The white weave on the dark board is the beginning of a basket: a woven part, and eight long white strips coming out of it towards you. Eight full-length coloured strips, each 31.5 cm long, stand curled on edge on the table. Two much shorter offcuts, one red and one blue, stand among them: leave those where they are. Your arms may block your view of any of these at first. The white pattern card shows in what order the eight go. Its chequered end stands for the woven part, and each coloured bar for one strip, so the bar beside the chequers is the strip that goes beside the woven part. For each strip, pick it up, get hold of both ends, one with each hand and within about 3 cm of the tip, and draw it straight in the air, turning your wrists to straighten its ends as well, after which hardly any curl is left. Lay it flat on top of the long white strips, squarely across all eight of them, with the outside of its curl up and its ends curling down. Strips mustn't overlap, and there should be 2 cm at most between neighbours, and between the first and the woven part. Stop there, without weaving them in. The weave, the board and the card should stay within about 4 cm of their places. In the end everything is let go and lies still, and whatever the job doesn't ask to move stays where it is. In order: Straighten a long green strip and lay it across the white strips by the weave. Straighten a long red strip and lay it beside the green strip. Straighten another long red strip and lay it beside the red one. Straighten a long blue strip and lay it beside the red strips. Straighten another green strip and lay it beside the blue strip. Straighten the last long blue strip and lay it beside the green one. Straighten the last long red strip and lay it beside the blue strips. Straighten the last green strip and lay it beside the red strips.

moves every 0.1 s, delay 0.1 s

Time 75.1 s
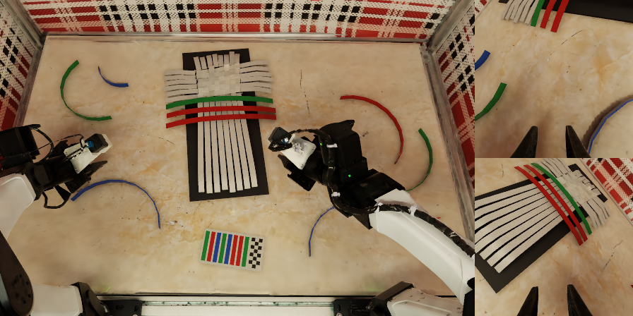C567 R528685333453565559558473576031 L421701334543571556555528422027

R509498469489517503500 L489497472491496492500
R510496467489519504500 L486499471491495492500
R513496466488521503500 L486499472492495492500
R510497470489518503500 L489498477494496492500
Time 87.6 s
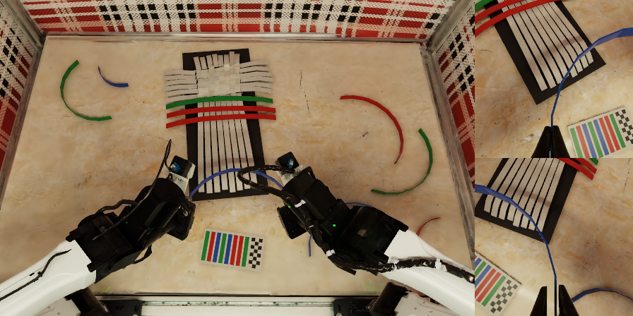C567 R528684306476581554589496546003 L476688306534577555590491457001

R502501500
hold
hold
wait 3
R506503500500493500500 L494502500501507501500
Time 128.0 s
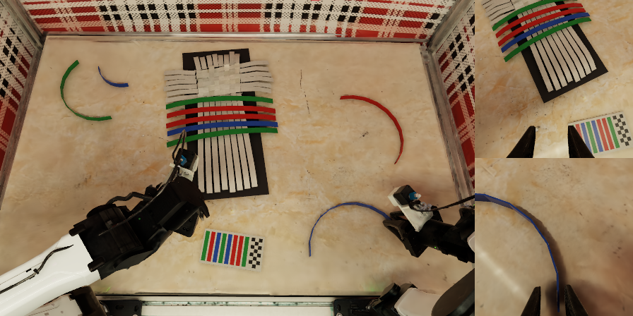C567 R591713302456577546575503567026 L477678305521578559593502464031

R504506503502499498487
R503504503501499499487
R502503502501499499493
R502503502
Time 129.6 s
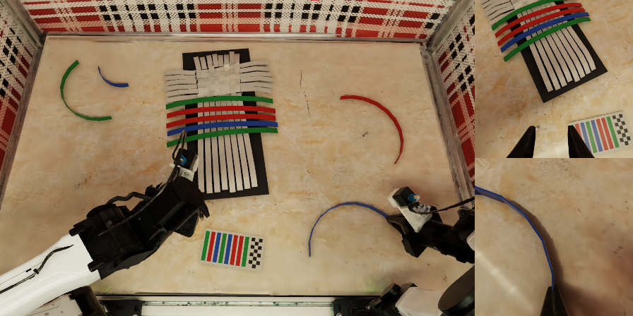C567 R592714303456577547574501567001 L477678305521578559593502464031

R500458500494500505500
R497445496492500508500
R487438493492503508500
R476438489492506508500
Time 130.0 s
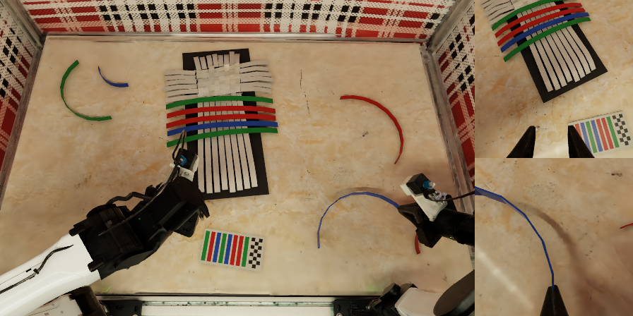C567 R595699307455577546574502567001 L477678305521578559593502464031

R459456486492508507500
R450472488493509507500
R450487490492510507500
R453498492492512507500
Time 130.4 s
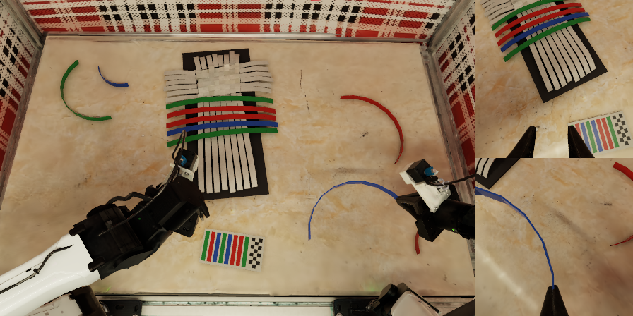C567 R582686305455576547575504566001 L477678305521578559593502464031

R458502496493514505500
R461504500495515503500
R464503504497516502500
R466502508498518501500
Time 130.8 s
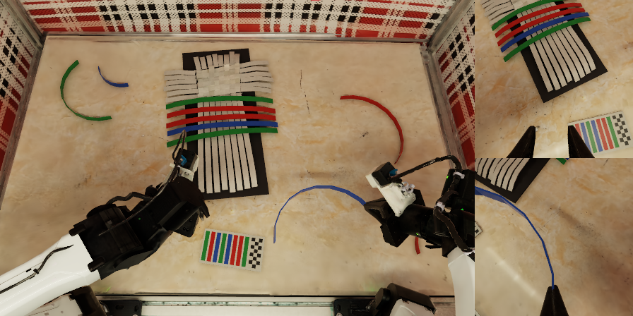C567 R565687302453577544577510563001 L477678305521578559593502464031

R468502511499519501500
R469500513500520501500
R469499516502521501500
R469497517503521501500
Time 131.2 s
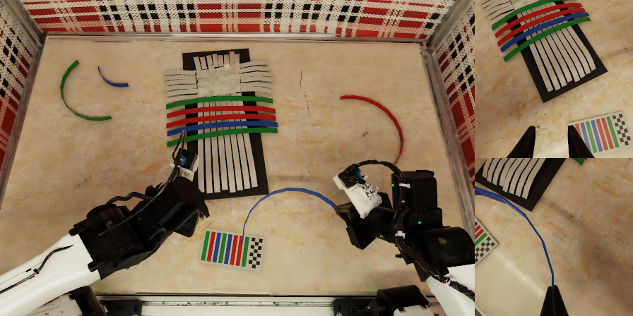C567 R551688301457580542580512559001 L477678305521578559593502464031

R469496519504521501500
R472496520505521501500
R475493520506520502500
R478487521508518504500
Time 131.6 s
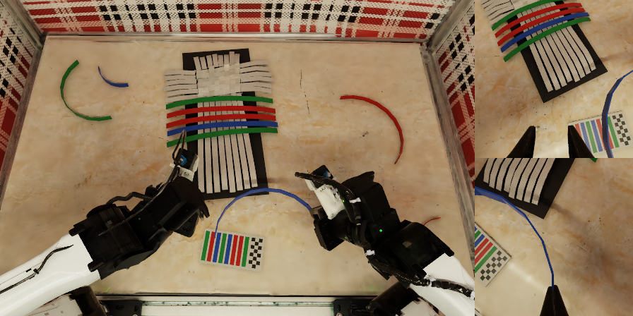C567 R539693300464584542585510552001 L477678305521578559593502464031

R485480522510515506500
R485479522510513506500
R486481519509511505500
R484484515508509504500
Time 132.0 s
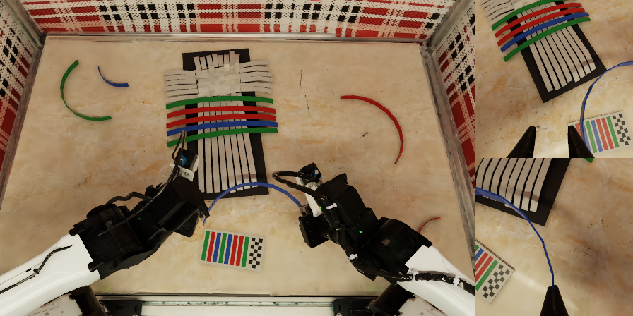C567 R535692302468583546589509545001 L477678305521578559593502464031

R486484514508508505500
R487484514508507505500
R487483514508507505500
R486483514508506505500
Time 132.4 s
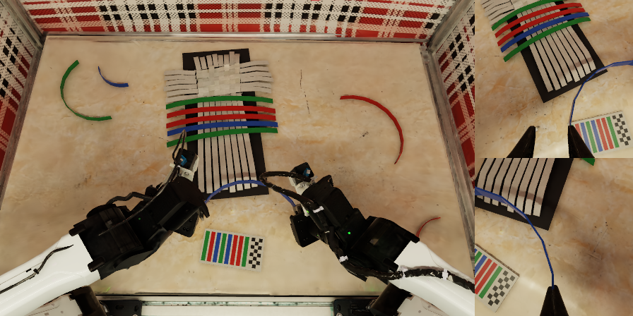C567 R532692303470582548590509542001 L477678305521578559593502464031

R487484513507506505500
R490484513507506505500
R492484513507505505500
R494484512507505505500
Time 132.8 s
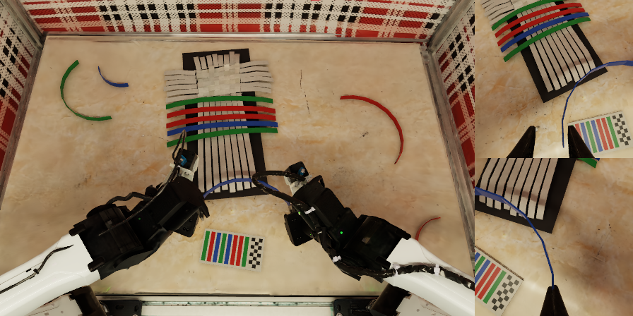C567 R530692303470582548591509541001 L477678305521578559593502464031

R494484512507504505500
R495484511507504505500
R494484511507504504500
R495486510506503504500
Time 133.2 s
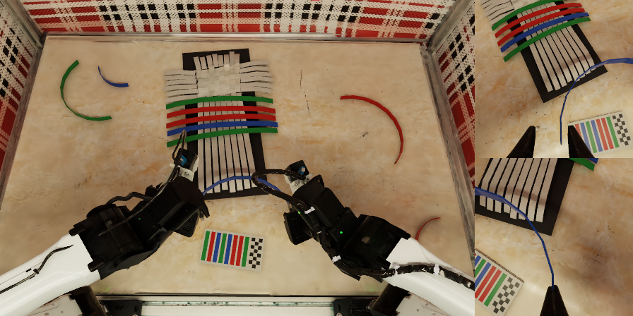C567 R530691304470581551591509539001 L477678305521578559593502464031

R497490507505502503500
R499495504503501502500
R501498501
hold
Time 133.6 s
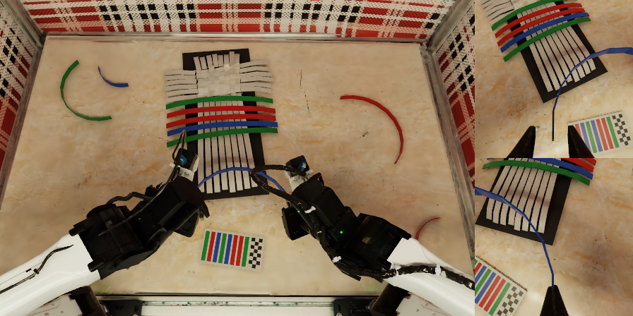C567 R528688306469578555592510538001 L477678305521578559593502464031

R501501498
R501503498
R502504498
R501504498
R501503498
R501503498
R501504498
R501503498
R501502499
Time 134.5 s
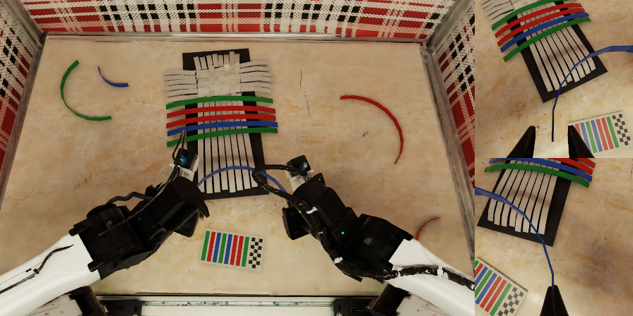C567 R529688306469577555592510538001 L477678305521578559593502464031

hold
hold
L500507500500501501500
L501515501499501502500
L501520500499501503500
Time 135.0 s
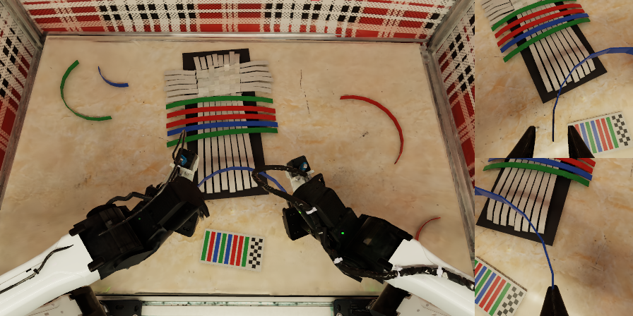C567 R529688306469577555592510538001 L478677306522577560593501464031

L500526499497502505500
L499526498497502506500
L498523498497502506500
L498518498498501505483
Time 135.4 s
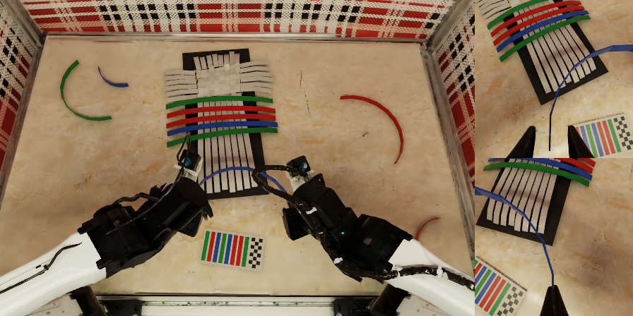C567 R529688306469577555592510538001 L479681306521578559593502464031

L497516498498501504483
L496514497498501504490
L495514497498501504500
L495514497498501504500
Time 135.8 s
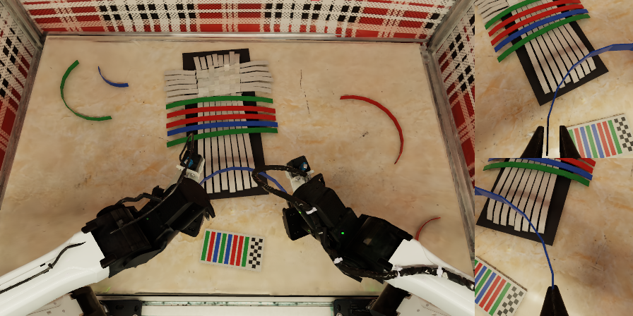C567 R529688306469577555592510538001 L479682306522578559593502463014

L495513497498501504500
L495511498498501504487
L497506499499500503487
L498504499
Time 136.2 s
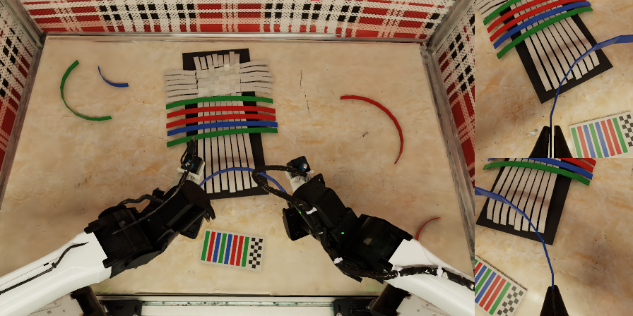C567 R529688306469578555592510538001 L478684306520579558593504462001

L499503499
L498502500
L498502500
L498501500
L498501499
R505501502501492499500 L492503500500508501500
R511503502502484499500 L486505500500516501500
R513504502503478498500 L484506499500523500500
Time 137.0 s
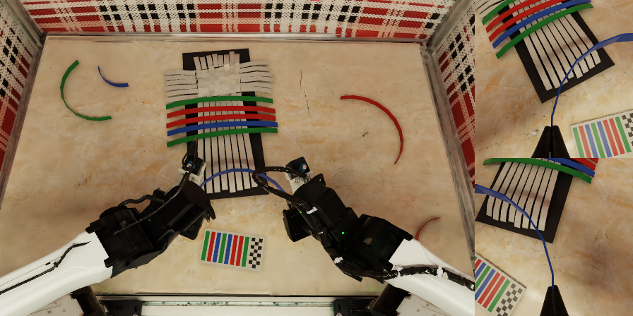C567 R530689306466579552590510543001 L477686306522579557591505458001

R513503502505474498500 L485504498500527500500
R511505501505472496500 L488507496499529502500
R511508500505471495500 L489509495499530503500
R509508499505471494500 L490511494499531504500
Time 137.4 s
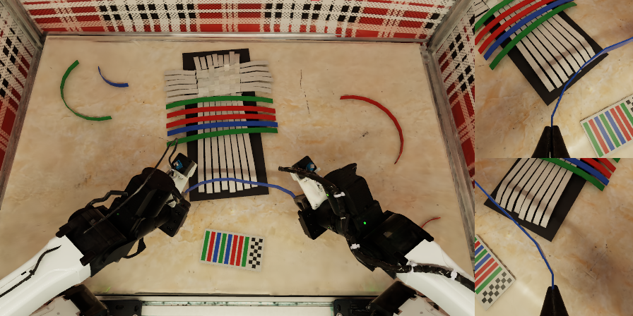C567 R534690307454576545576508565001 L473686308538578550578502438001

R508508498505471495500 L490511492499531504500
R507509497504471495500 L491512491499530504500
R507509497503471495500 L492512491498530504500
R506508497503471494500 L492512491499530504500
